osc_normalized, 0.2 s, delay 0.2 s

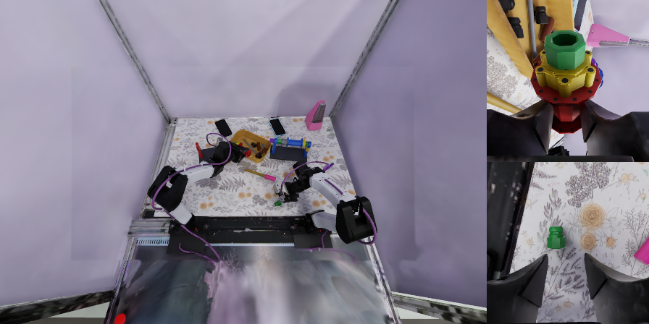R 140 -174 59, -17 65 -74, 95 30 4, 49. L 373 19 144, 75 -49 -45, 32 -32 89, 34. Camera -174 11 958, 51 2 -86, 1 -100 -2

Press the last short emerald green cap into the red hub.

[0.003, 0.002, 0.003, -0.003, 0.005, -0.002, -0.13, 0.001, -0.001, -0.002, 0.002, -0.001, -0.004, 1.00]
